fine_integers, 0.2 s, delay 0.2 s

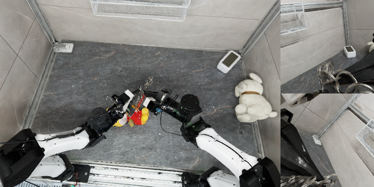R 295 -14 272, 49 87 -3, 67 -35 66, 1. L 298 21 258, 77 -63 11, -61 -77 -20, 2. Camera -47 -12 924, 46 2 -89, 8 -100 1
29550,-1357,27226,-13240,-16267,-20106,107,29806,2069,25751,17039,-8133,20366,200

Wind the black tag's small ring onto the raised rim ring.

29766,-1436,27234,-13986,-14079,-18403,0,29730,1901,25653,16923,-8329,20213,0
